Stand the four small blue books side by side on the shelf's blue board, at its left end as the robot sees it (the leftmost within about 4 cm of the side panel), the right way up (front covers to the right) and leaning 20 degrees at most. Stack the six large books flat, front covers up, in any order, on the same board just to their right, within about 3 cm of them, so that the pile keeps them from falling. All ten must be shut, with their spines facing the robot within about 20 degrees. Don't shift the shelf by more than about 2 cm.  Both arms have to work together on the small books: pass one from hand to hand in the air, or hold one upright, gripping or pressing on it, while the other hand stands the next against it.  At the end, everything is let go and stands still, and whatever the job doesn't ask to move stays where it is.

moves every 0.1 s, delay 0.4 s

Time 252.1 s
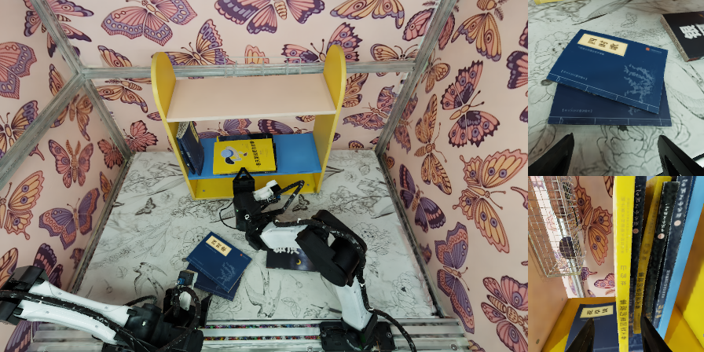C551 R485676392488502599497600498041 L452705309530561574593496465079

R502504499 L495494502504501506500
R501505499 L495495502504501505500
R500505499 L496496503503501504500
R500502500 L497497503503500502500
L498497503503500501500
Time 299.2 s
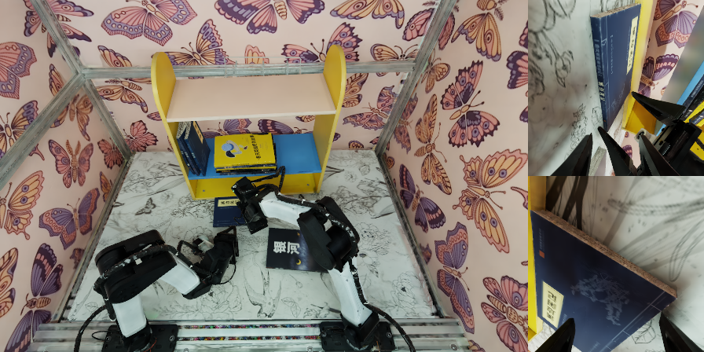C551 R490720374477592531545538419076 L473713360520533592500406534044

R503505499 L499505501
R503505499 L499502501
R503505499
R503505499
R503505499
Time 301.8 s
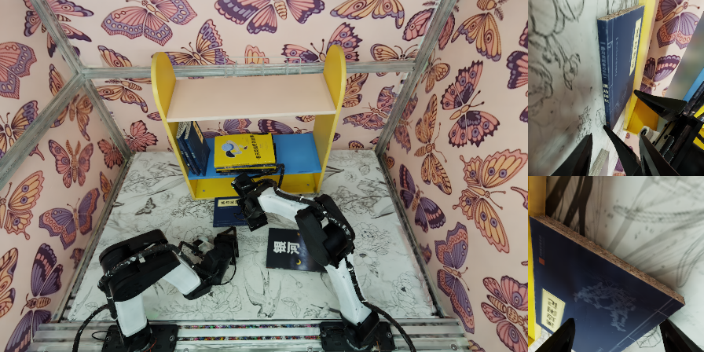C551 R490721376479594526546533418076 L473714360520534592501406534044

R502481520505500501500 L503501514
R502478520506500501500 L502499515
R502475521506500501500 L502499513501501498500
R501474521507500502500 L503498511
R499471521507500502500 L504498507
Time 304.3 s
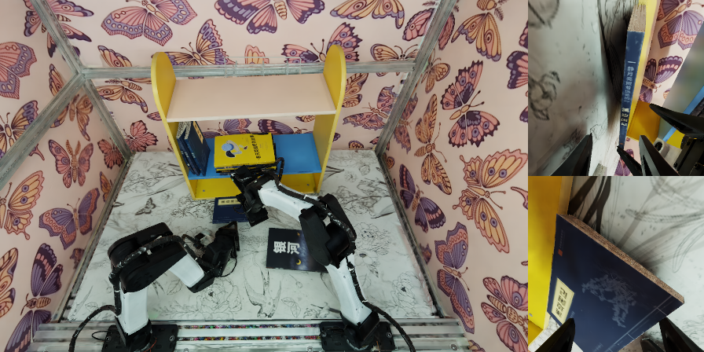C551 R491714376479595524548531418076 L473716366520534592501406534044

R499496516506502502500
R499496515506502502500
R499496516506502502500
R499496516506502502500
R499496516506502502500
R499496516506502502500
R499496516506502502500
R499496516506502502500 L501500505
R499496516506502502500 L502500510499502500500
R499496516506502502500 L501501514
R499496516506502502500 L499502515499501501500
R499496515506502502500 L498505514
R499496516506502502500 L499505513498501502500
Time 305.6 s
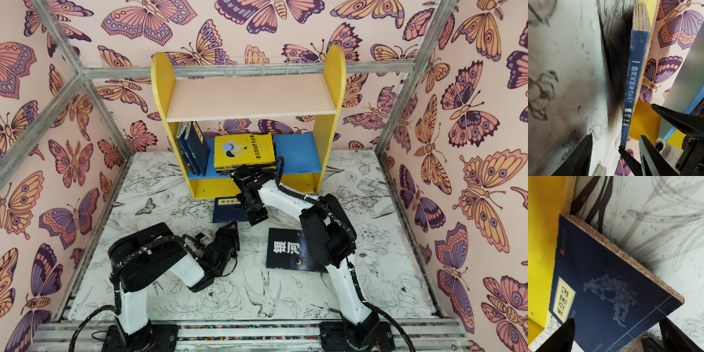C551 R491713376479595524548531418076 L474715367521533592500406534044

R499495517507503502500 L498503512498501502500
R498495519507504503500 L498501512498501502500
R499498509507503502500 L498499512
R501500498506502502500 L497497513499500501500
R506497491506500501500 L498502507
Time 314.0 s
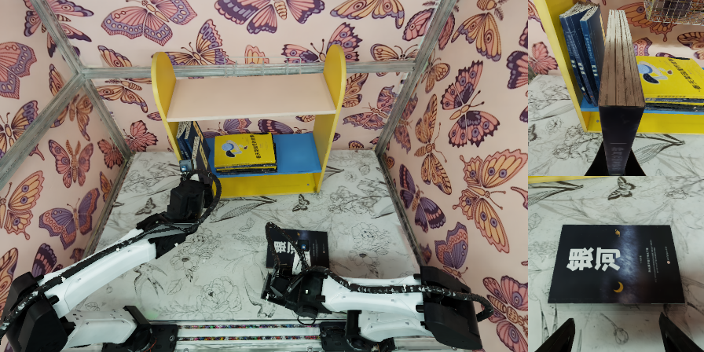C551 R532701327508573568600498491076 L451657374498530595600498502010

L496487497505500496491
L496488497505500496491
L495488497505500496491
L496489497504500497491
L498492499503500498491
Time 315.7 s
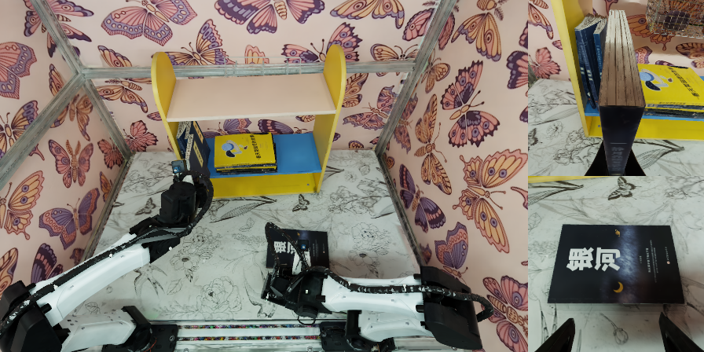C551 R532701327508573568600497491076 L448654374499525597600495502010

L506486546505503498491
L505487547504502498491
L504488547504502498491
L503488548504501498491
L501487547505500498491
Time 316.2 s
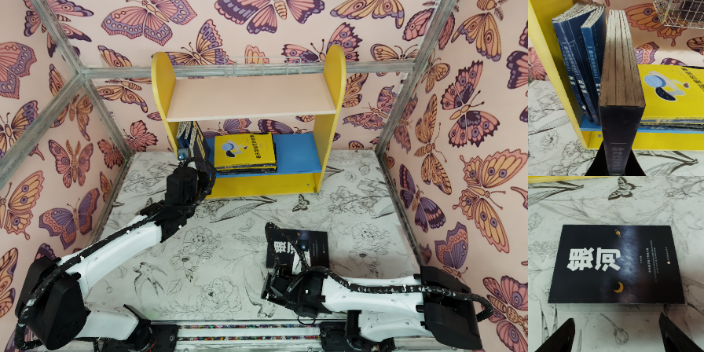C551 R532701327508573568600498491076 L447658390499529596600497502010

L502492537505500498491
L502496525505500498491
L503502513503500499491
L502504509
L502503507
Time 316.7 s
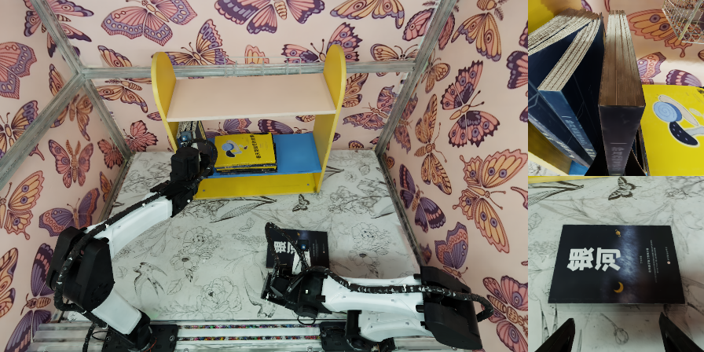C551 R532701327508573568600498491076 L446658408498527596600496503010

L502502505
L502504504500500500514
L502505504500500500508
L502506504499500500506
L501508503
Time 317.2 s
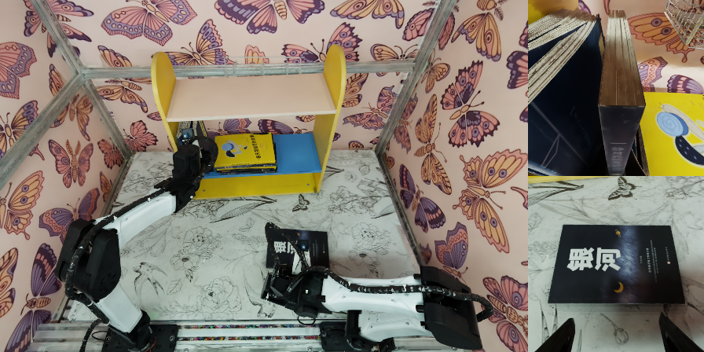C551 R532701327508573568600498491076 L446659410498525597600495503010

L501509503
L501508502
L501504501
L499501491
L498500482500498500500
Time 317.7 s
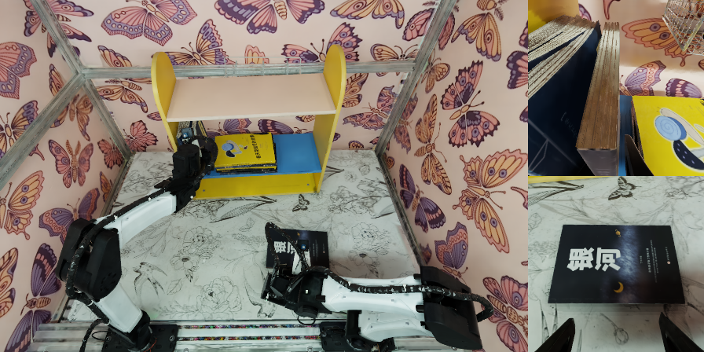C551 R532701327508573568600498491076 L446659411498524597600495503018

L499501475
L498497471
L497490474502498498500
L499486481503498498500
L500488484503499498500
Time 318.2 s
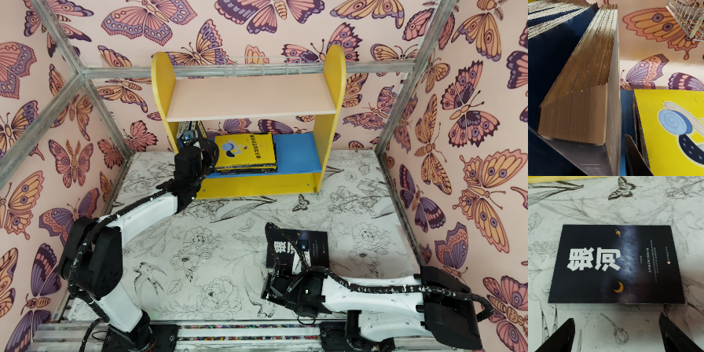C551 R532701327508573568600498491076 L446663409498527596600496503018

L502492484
L503494482
L503491482502501498500
L503489483502501497500
L502490483502501497500
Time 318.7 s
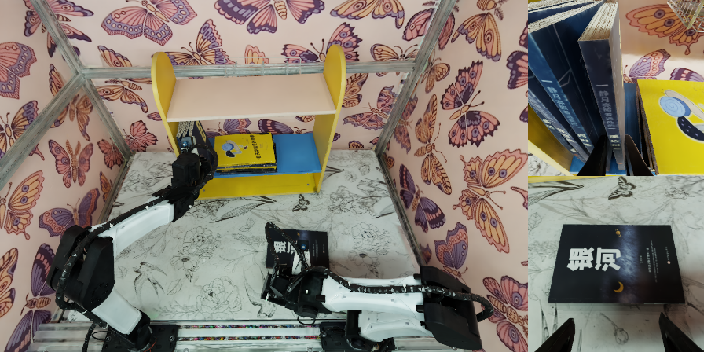C551 R532701327508573568600498491076 L445663403496527596600497505018

L503492486502501498500
L503495488
L502495491
L502494492
L502493492
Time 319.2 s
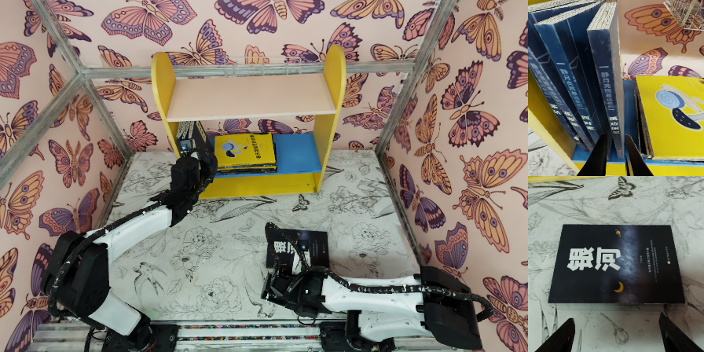C551 R532701327508573568600498491076 L445662400498526596600497503018

L501493493
L500494496
L499498498
hold
hold
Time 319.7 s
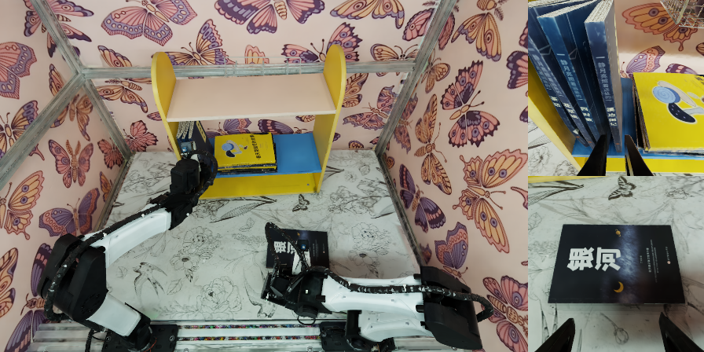C551 R532701327508573568600498491076 L446661398499526597600496502018

hold
hold
hold
R498508500500500500505 L501504491498497496540
R497516500501500501505 L502509481496495492540
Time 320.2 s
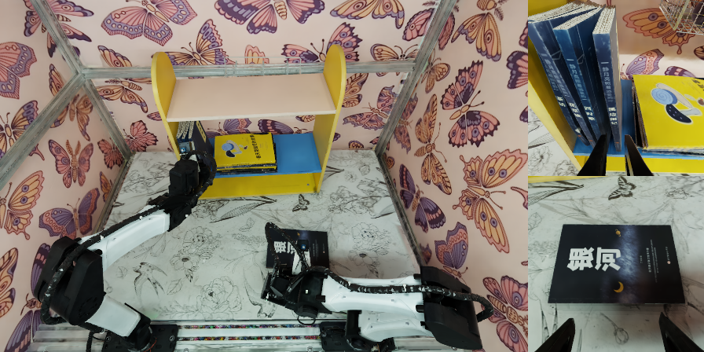C551 R532701327508573568600498491076 L446661397498525597600496503018

R495522501501500502500 L501513472494493489538
R493524501501501503500 L498516468492491488518
R494524502501501502500 L504523472488491486510
R497525501501500501500 L512530476484491485500
R497517501 L517536480480492485500
R493508502501500503500 L520535483479492484500
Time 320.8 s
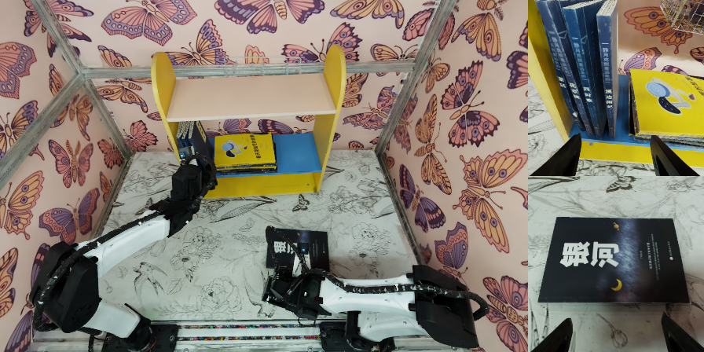C551 R533707327508573568600497491080 L448662390497527596599486507073

R491505503502500504500 L520534486479491484500
R493509503 L520539485478491485500
R497514502 L521541483476491485500
R498515502 L522541481476492485500
R499515503500500500500 L523539481476493485500
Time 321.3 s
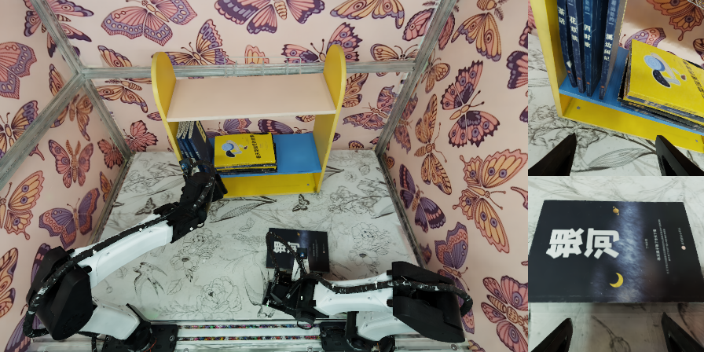C551 R532714327507573568600498491080 L456669383498543590592466518074

R500515503500500499500 L522539479476493485500
R500510502 L523539479475493485500
R499506501 L523539479475493485500
R501506499 L524538479475493485500
R501506498 L523538478476493485500
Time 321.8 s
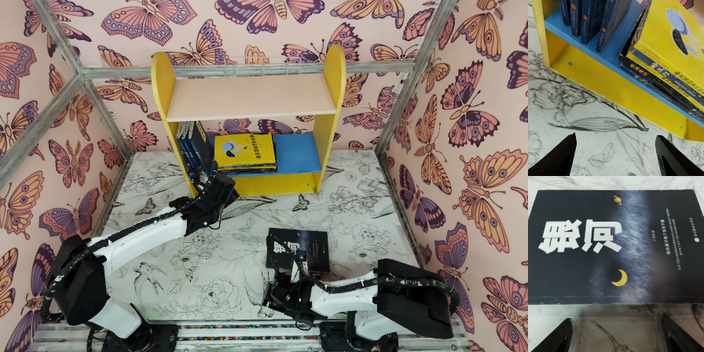C551 R532719328508573568599498490080 L465680377502562578581453535074

R501506498 L524537477476493485500
R501506498 L523535477476493486500
R501506498 L517527482481495490500
R502506497 L515524484482495491500
R502506496497499499500 L513522485484496492500
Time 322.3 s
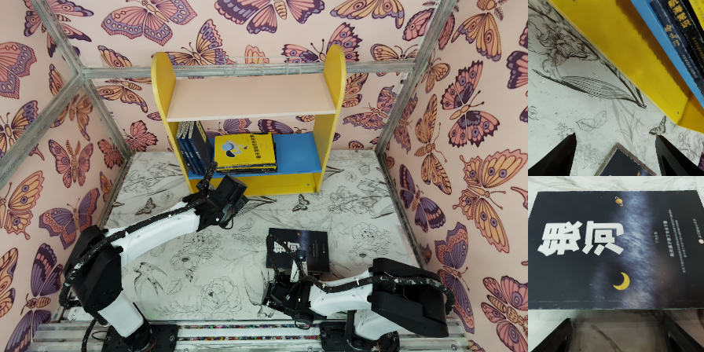C551 R532719328508571570600499490080 L474690371511577563566447553074

R502506496497499499500 L513523486484497493500
R502506496497499499500 L511522486485498495500
R502506496497500499500 L508521489487498497500
R502506496497500499500 L506520490489499499500
R502506496497500499500 L504520492490499500500
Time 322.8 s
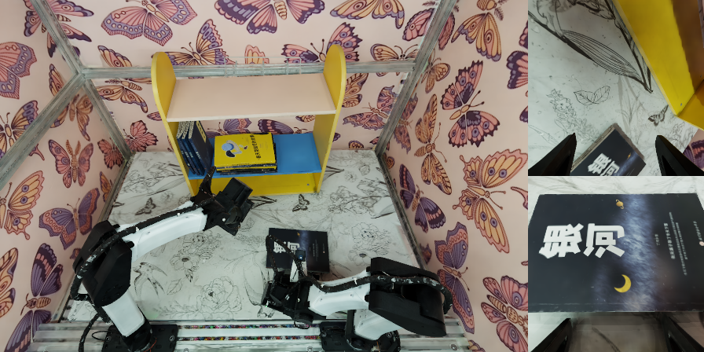C551 R532719329508570571600499490080 L481696367520583552553447566074

R502506495496499499500 L504519492491500501500
R502506495496499499500 L504520493491500501500
R502506495496499499500 L503518493492500502500
R502506495496499499500 L502516494493501502500
R502506496497499499500 L501513494494501502500
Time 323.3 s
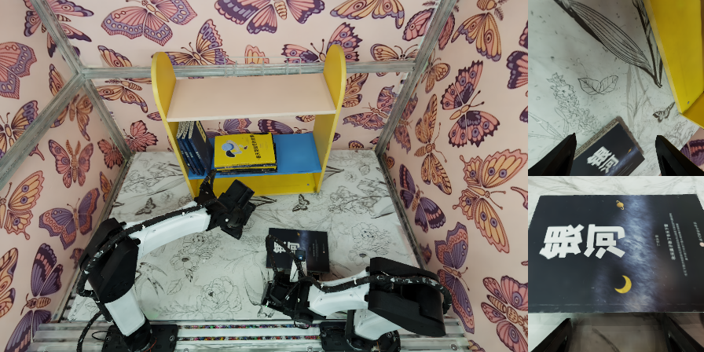C551 R532719329508570571600499490080 L483700365522586546549449571074

R503505496497499498500 L500512495494501502500
R502505496497499499500 L499512495494501503500
R502505496497500499500 L499512495494501503500
R503505496497500499500 L498510495495501503500
R503505496497499499500 L498506496496500502500
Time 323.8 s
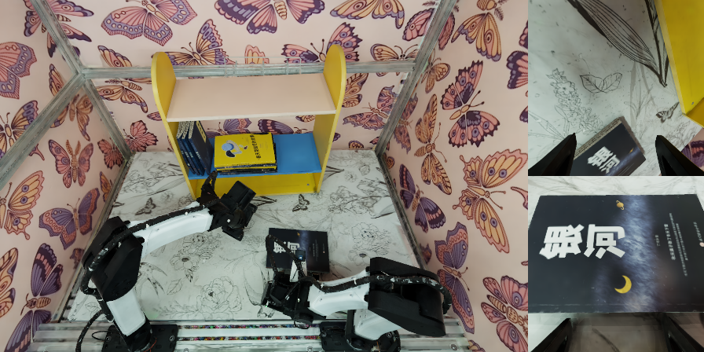C551 R532719329508570571600499490080 L484701365523586545548450572074

R503505496497499498500 L498502497
R503506496497499499500 L499501499
R503506496497500499500
R503505496497500499500
R503505496497500499500
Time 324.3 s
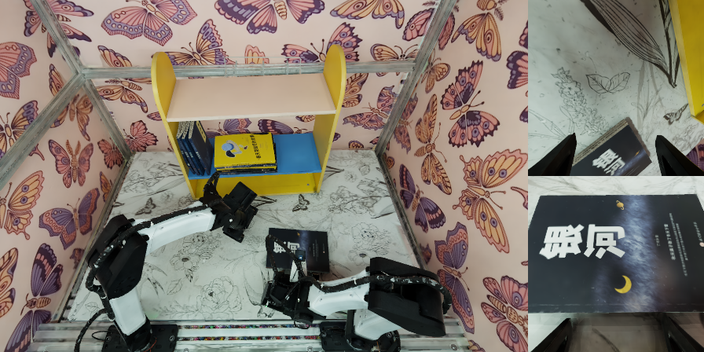C551 R532719329508570571600499490080 L484704363522589540550454574074

R503505496497500498500
R502505496497499499500
R499504496496495496500
R496503496495491494500
R493502495494487492500
R490501495493484491500
R494502503493482494500
R498503511493481497500
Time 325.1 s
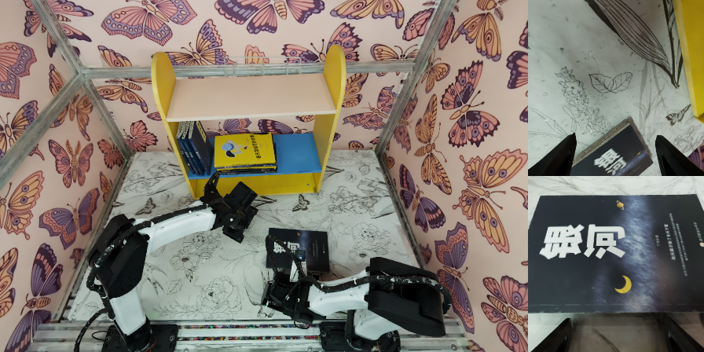C551 R531719329507570571600498491080 L484704363521589540550455574074

R502501517497482500500
R506498521502484500500
R507495523506488499500
R506493525509492500500
R500493525509495500500
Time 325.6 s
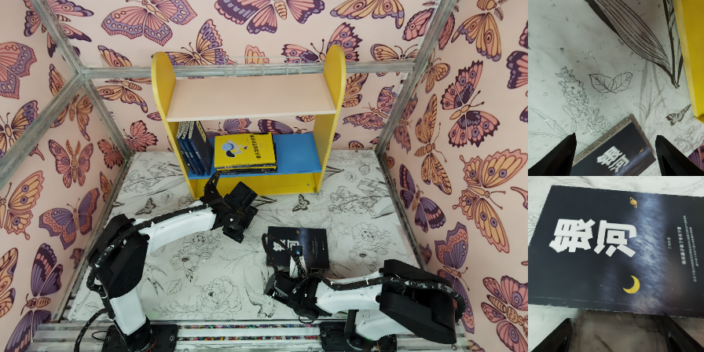C551 R531719333498574567600498505080 L484704363521589540550455574074

R495493526510496501500
R492495526509497500500
R491497525507497500500
R492497526505497500500
R492498528503498499500
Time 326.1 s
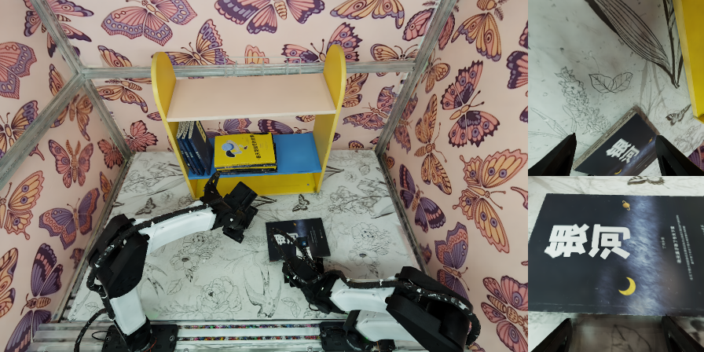C551 R534719342492570571599499513080 L484704363521589540550455574074

R492498530
R491498531
R492499531
R492499531
R500500500500500500500
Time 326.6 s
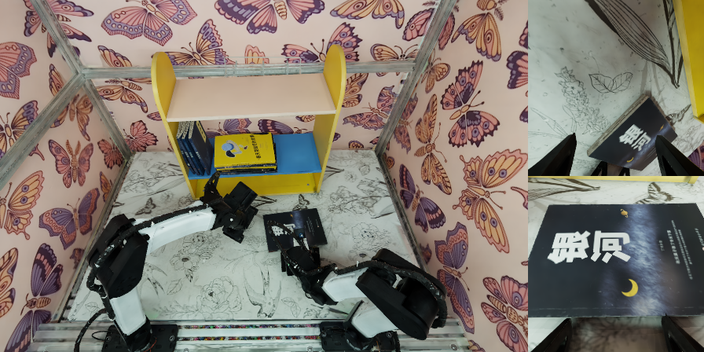C551 R532719352491565576599499513080 L484704363521589540550455574074

R500500500
R505500484
R504501484
R503501491
R503501496
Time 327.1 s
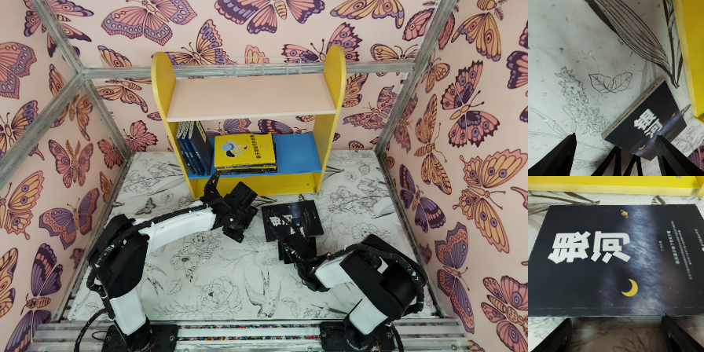C551 R530719359491564576599499513080 L484704363521589540550455574074

R503501496
R503501496
R503499496
R503497497
R503497498
R502497499
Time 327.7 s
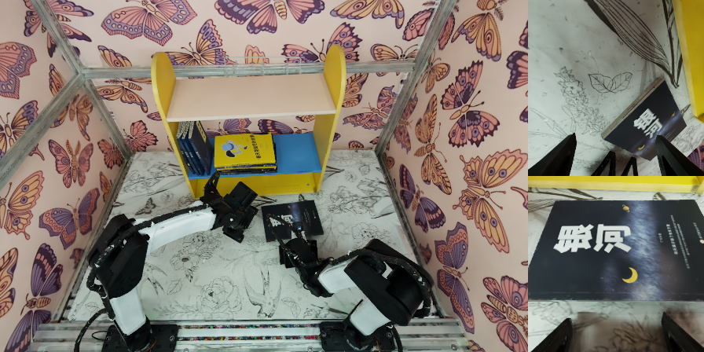C551 R531719356489564576599500514080 L484704363521589540550455574074

R501497501
R501497501
R501497501
R501497501
R501497502
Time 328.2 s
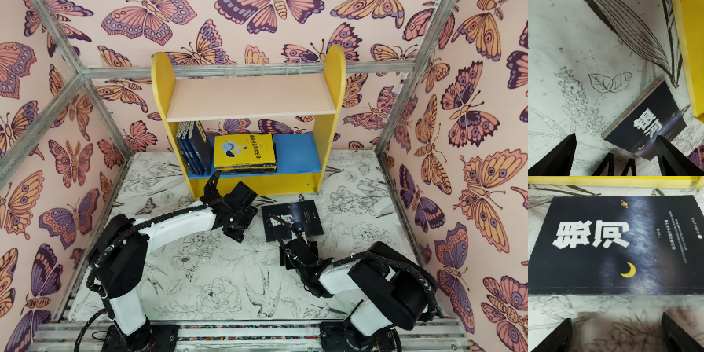C551 R531719355490565575599500514080 L484704363521589540550455574074

R500497502
R500497502
R500497502
R500497503
R499497503
R499497503
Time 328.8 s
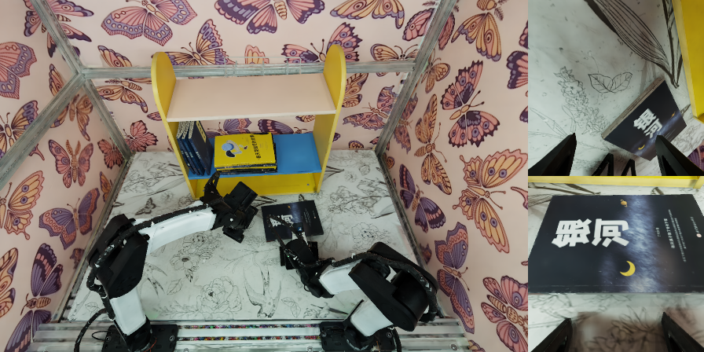C551 R531719355490565575599499513080 L484704363521589540550455574074

R499496508501499499500
R499494513502497499500
R502494518502500499500
R504493522503502500500
R496494523503502501500
R489494522502500501500
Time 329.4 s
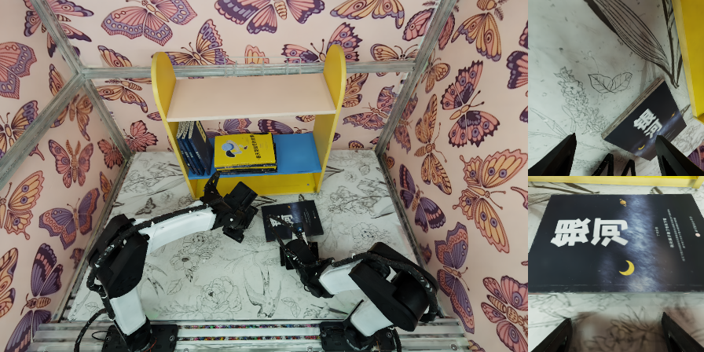C551 R532719355491566575599499513080 L484704363521589540550455574074

R487494522502498501500
R489494522502498501500
R492494523503498501500
R493494524503498501500
R496494525503500501500
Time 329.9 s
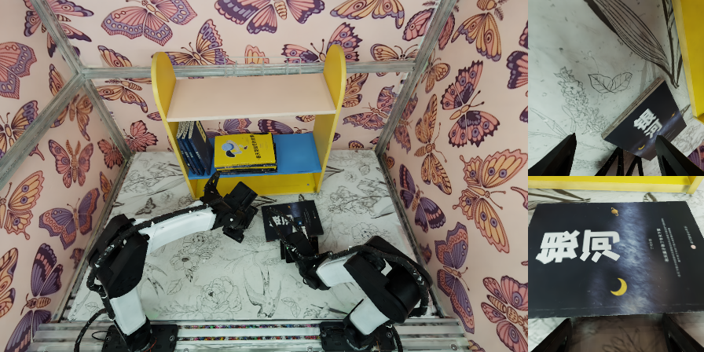C551 R532719361494566575599498510080 L484704363521589540550455574074

R499494524504502501500
R500494520504502501500
R497494518504501501500
R494494517503500501500
R492494517503500501500
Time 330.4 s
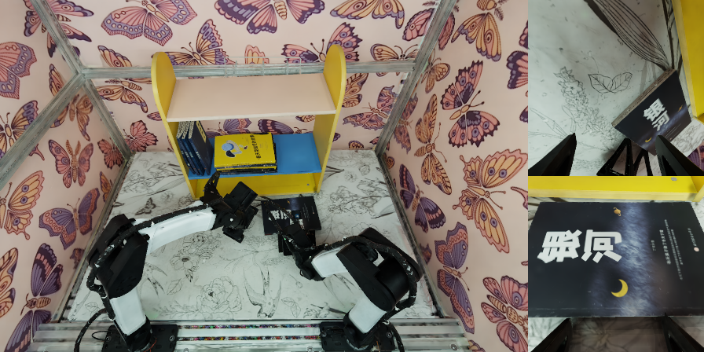C551 R531719367496567575600498508080 L484704363521589540550455574074

R492494516503500500500
R493494514503500501500
R495494514504500501500
R497493515504500501500
R497493514504500501500
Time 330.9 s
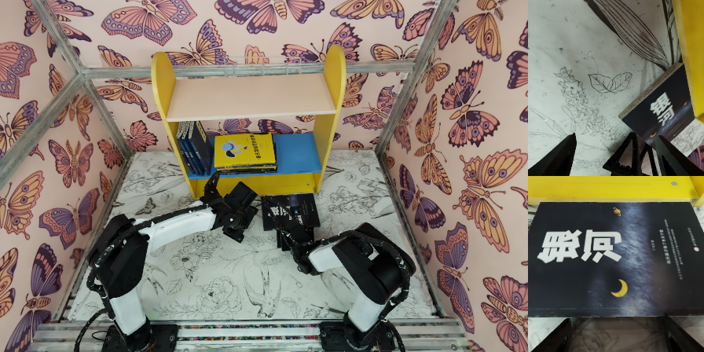C551 R530719370496567574600498507080 L484704363521589540550455574074

R497493513504500501500
R497493512504500501500
R498493511504500501500
R498493511504500501500
R498493511504500501500
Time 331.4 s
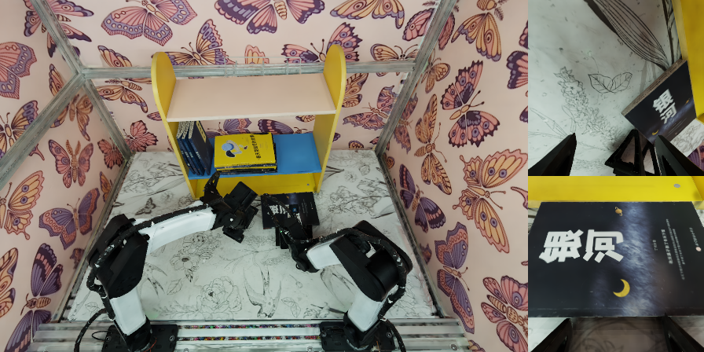C551 R529719371497567574600498506080 L484704363521589540550455574074

R498493510504500501500
R498494509504500501500
R498494509504500501500
R498494509504500501500
R498493508503500500500
R498494508503500500500
